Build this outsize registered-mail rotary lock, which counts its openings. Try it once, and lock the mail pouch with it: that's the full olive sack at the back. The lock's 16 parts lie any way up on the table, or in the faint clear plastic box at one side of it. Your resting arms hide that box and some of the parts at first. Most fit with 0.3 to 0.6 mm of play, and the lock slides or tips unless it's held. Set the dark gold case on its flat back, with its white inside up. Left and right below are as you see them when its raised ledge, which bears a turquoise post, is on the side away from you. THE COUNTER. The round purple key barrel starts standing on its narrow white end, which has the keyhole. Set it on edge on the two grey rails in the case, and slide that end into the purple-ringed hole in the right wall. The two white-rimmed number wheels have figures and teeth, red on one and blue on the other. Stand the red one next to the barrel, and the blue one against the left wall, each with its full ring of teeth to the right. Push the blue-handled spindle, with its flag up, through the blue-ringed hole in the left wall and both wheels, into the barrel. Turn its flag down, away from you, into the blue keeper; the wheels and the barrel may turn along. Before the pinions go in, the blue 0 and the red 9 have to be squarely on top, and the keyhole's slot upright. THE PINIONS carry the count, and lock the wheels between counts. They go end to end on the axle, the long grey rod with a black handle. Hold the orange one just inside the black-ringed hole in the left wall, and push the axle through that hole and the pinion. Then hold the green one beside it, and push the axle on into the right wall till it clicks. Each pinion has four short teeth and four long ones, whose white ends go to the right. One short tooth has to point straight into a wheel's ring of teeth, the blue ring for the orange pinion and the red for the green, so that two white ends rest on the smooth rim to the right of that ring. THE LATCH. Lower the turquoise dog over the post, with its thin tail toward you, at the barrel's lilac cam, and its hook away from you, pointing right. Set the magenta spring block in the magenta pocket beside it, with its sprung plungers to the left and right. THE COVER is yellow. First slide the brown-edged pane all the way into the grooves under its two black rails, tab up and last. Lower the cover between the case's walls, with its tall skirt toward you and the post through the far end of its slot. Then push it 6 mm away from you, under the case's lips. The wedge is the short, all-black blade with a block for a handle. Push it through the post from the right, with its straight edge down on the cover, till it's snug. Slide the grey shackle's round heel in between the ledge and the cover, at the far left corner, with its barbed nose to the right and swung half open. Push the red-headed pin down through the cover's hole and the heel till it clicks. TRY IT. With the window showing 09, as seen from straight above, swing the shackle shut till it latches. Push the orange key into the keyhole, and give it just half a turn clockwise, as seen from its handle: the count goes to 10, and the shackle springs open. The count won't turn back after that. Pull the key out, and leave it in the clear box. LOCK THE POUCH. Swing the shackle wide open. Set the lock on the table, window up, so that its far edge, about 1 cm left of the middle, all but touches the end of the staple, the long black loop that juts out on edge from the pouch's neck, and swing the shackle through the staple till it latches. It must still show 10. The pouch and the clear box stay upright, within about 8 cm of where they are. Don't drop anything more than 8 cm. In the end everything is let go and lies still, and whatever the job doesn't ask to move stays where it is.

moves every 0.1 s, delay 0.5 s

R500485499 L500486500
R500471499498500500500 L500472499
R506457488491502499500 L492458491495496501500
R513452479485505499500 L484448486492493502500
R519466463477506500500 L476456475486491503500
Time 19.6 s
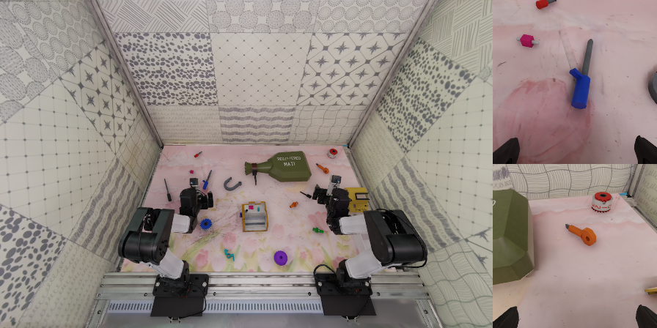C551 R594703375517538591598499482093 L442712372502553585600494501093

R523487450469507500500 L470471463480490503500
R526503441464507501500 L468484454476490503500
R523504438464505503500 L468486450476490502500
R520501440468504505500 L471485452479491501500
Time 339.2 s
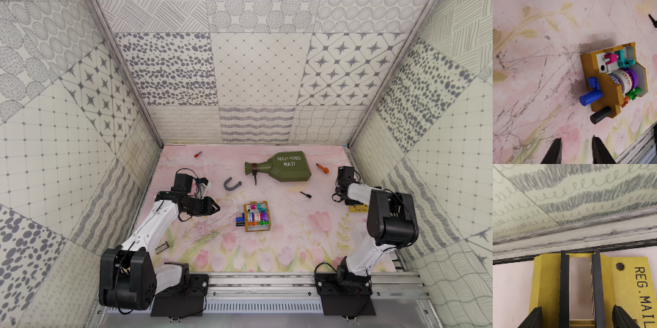C551 R631710367570567525500536407056 L467692341560576525580443483026

R501499500500500499460
R500499500500500499464
R500499500500500499468
R500499500500500499468
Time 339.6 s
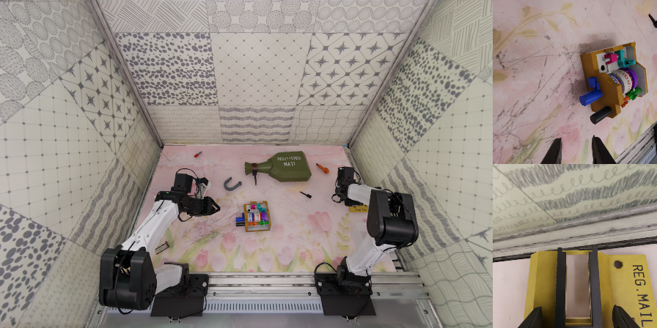C551 R631711367570567526500535407056 L467692341560576525580443483026

R500499500500500500468
hold
hold
hold
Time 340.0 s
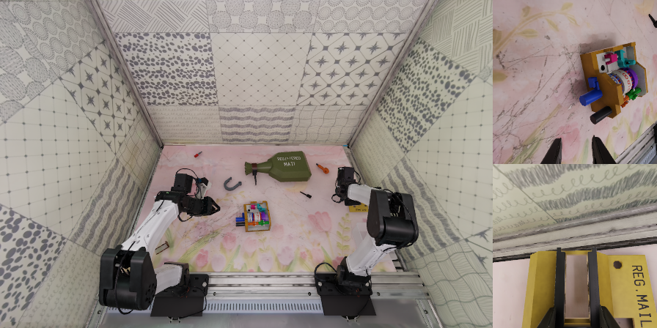C551 R631711367570567526500536407034 L467692341560576525580443483026

hold
L489504495500502508512
L478507491499504515512
L469510487499507522507
L466509487499509525500
L463507488499510525500
L462508488498511526500
L461508487497513525500
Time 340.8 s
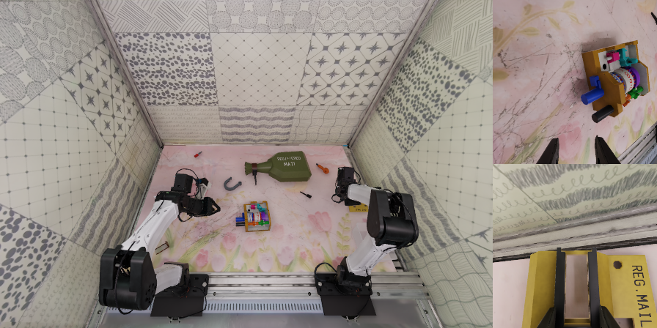C551 R631711367570567526500536407034 L466694339557579523582446483036

L462508487496514525500
L462507487494515524500
L462506487494516524500
L462505488493516523500
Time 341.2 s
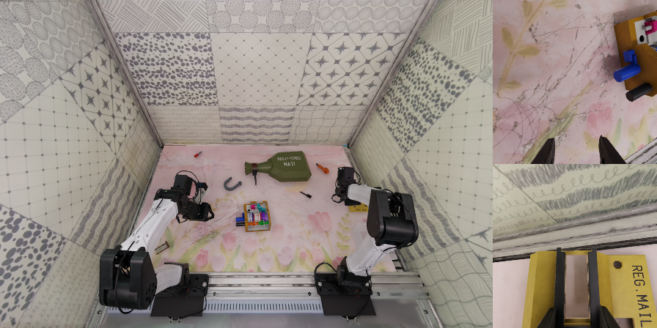C551 R631711367570567526500536407034 L457698334539591516590465475037

L462504487492517522500
L463504487491517521500
L463503487490518520500
L464503487489518519500
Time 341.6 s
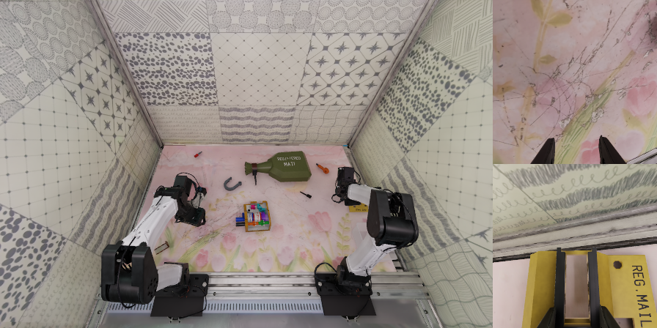C551 R631711367570567526500536407034 L447702330519598505592484463037

L464503486488518519500
L464504486487518518500
L465504484485518518500
L473503486488513513500
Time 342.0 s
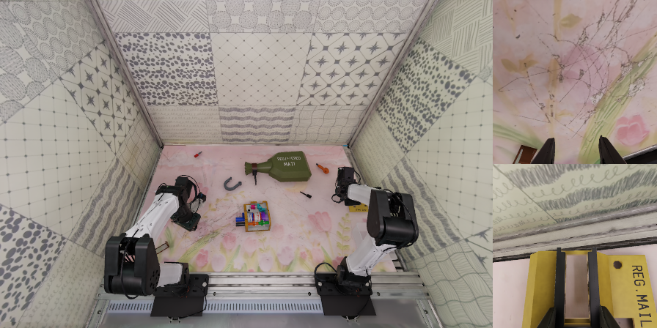C551 R631711367570567526500536407034 L438705326500600495586497449037

L475502485488513512500
L476501485488512511500
L477502485487511510500
L482501487490508508500
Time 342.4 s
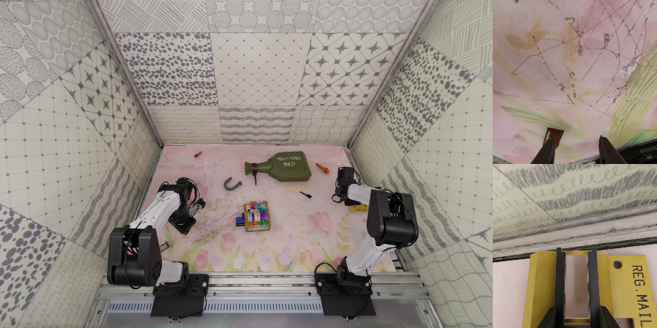C551 R631711367570567526500536407034 L430707323482597486576504435037

L484500488491507507500
L485499489492506506500
L485500489491506506500
L485500489491506506500
